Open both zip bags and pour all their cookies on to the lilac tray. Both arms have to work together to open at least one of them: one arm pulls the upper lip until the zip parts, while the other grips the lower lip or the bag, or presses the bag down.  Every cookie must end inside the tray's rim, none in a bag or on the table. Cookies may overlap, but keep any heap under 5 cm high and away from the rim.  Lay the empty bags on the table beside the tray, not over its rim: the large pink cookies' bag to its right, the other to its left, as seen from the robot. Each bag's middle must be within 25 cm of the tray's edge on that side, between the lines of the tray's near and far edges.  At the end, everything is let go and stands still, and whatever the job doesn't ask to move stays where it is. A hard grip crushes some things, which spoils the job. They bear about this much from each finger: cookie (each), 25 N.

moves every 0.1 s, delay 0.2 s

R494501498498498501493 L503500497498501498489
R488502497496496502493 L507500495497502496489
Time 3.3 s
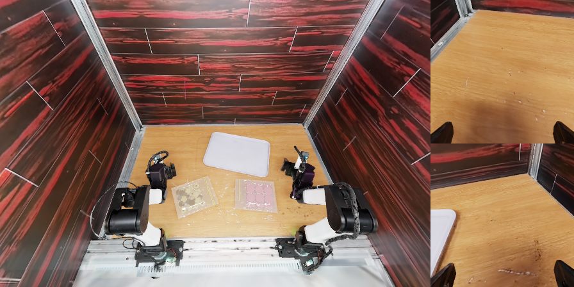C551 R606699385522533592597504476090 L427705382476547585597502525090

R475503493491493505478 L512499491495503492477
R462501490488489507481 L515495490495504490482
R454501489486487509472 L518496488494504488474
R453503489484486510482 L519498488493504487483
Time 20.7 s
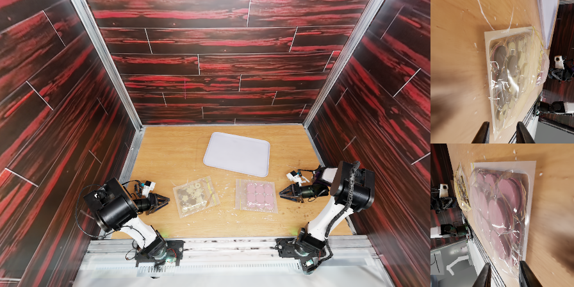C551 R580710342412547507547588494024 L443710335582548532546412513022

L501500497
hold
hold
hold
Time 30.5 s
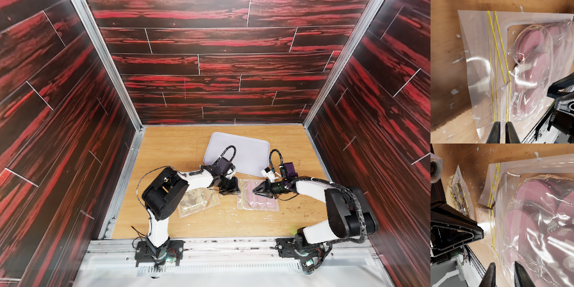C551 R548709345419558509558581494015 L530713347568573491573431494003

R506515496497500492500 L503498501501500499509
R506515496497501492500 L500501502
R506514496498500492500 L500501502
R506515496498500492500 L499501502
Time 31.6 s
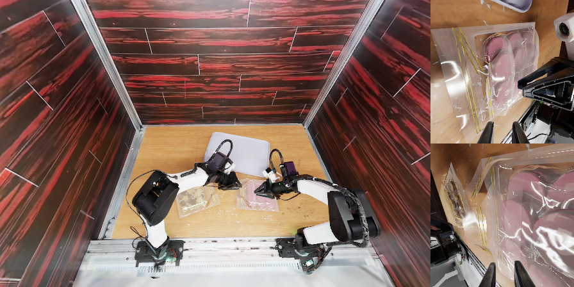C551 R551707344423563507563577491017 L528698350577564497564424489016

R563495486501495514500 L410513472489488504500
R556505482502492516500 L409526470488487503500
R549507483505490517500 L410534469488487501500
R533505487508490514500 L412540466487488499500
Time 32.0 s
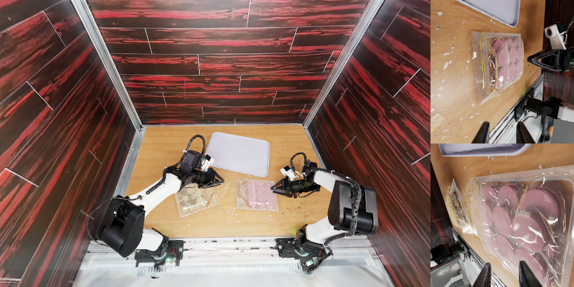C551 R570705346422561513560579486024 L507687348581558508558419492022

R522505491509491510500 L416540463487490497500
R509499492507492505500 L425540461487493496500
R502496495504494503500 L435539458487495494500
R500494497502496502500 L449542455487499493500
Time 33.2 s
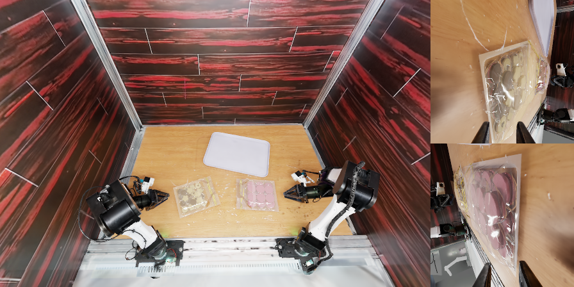C551 R586710341412547508547588495024 L441709340578549538550414508023

L515503473485503491500
L516503473484502490500
L516504473483502490500
L516503474484502490500
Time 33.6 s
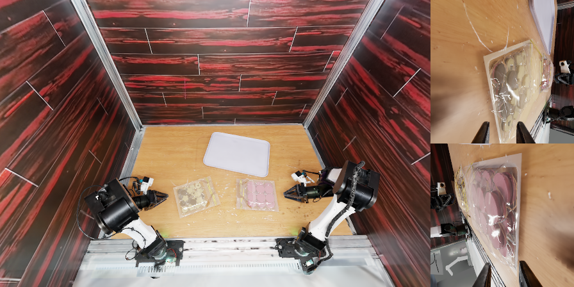C551 R586709341412547508547588495024 L440709340578550538552415504023

L515500479487501491500
L511496485491501493500
L508495491494500494500
L505495495496500496500
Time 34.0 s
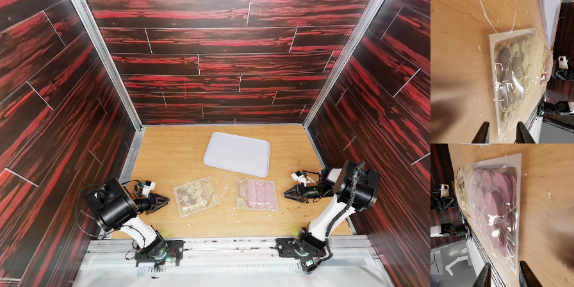C551 R586709341412547508547588494024 L443711335581549532548413512023

L503497497497499497500
L501498499
hold
hold
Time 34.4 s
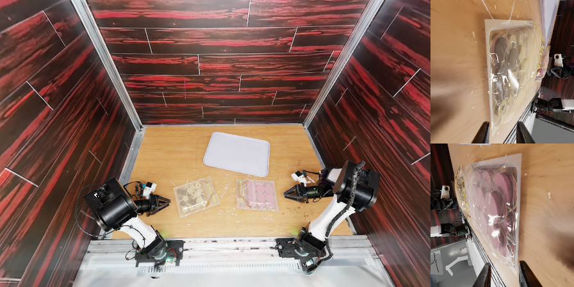C551 R586709341412547508547588494024 L444710333583548530545412515023

hold
hold
L502508503
L505515504500500500500
L510523508
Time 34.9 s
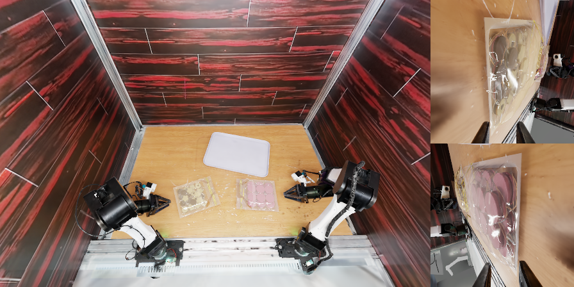C551 R586709341412547508547588494024 L445710333583547529544412516023

L513527512503501501500
L515520516504501502500
L514512518505499502500
L511505518506498502500
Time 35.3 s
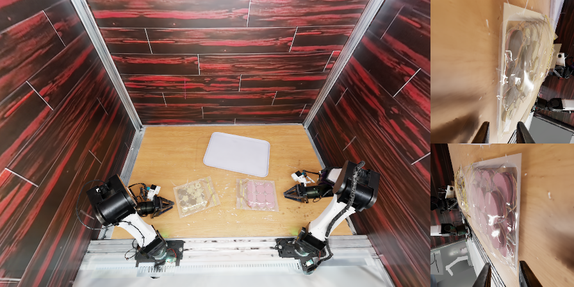C551 R586709341412547508547588494024 L448716332584547527543412519023

L508504516506498503500
L504504515505499505500
L503504513505500505500
L500503511505501505493
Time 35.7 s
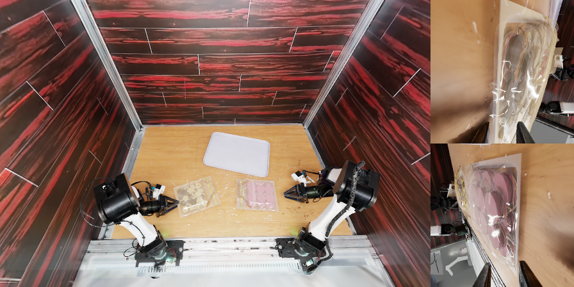C551 R586709341412547508547588495024 L454718335585545528540411520023

L498503508505501505493
L498501507505501505487
L499499506504501504490
L499498505504501504488
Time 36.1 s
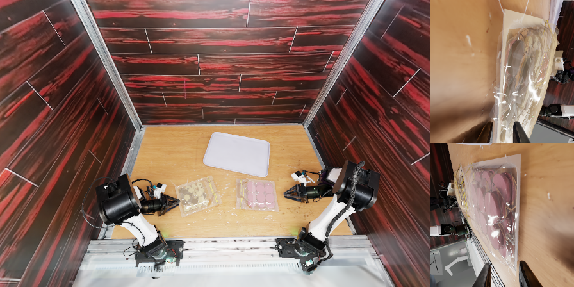C551 R586709341412547508547588495024 L455718336585545528541411520014

L500498505504501503494
L500498505504501503500
L500499505504501503500
L500499504504502503500
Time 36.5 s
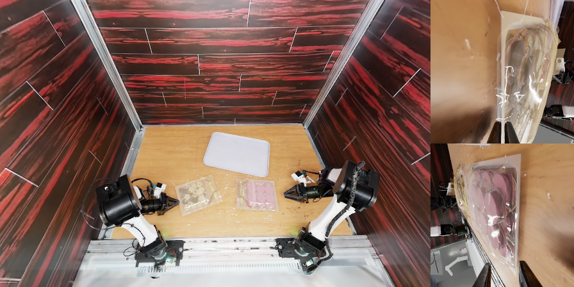C551 R586709341412547508547588495024 L454718337584546529542411519002

L500499504503501502498
L500499503
L499499502
L499499502
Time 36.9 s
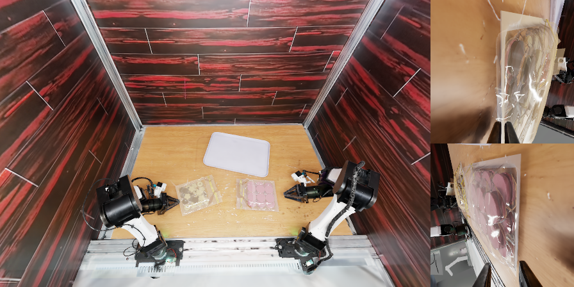C551 R586709341412547508547588495024 L454718337583547529544412517002

hold
hold
L499492501
L499485501
L498469500501500498498
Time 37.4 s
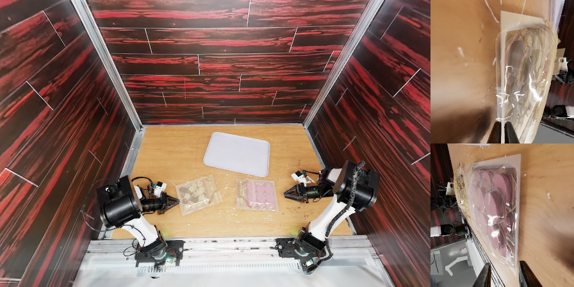C551 R586710341412547508547588495024 L454718338583547529544412517002

L497455500501500495498
L496454508507499497498
L495458515512497499498
L504464519511494498498
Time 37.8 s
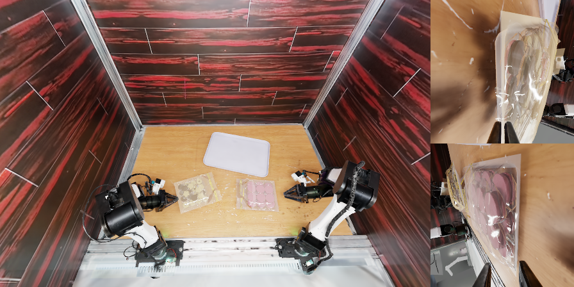C551 R586710341412547508547588495024 L453710339582548530547413513002

L512467522509490495498
L519469523507488493498
L522472521504487490498
L521473523503486489498
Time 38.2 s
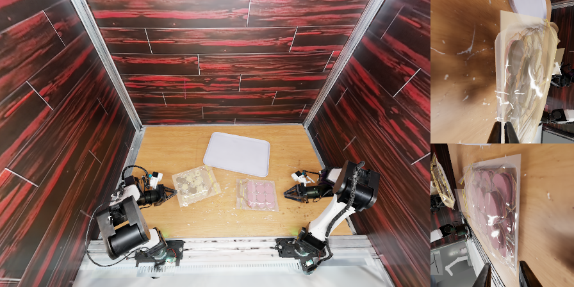C551 R586710341412547508547588495024 L454701343579548539550414506002

L520472525503486488498
L523473526502484489498
L524473528501481490498
L526474533501478490498
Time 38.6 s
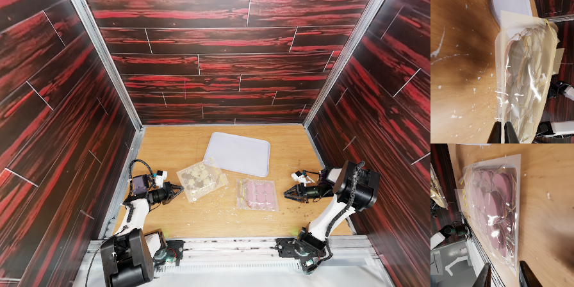C551 R586710341412547508547588495024 L463695345577542547543410510002

L526474538502474490498
L528477545503469490498
L529478549505465490498
L528491552503461493498
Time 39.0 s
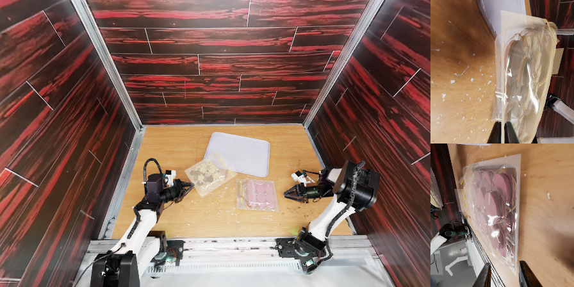C551 R586710341412547508547588495024 L476693348574541554536409521002

L525502554502458495498
L520504554503458497498
L518496555507459497498
L512480552512465495498
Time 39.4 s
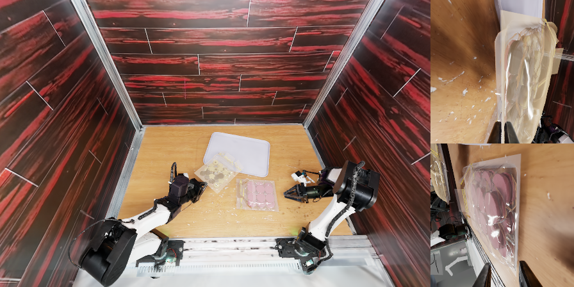C551 R586710341412547508547588495024 L490703354558552563533414539002

L508474544514471493498
L500472534513479492498
L498474525512485493498
L498476520511490494498
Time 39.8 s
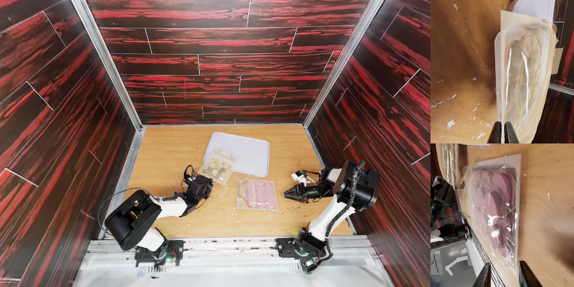C551 R586710341412547508547588495024 L495707362538554575526416547002

L501477517510493495498
L503478516509495495498
L503479515509495495498
L504481513508496495498
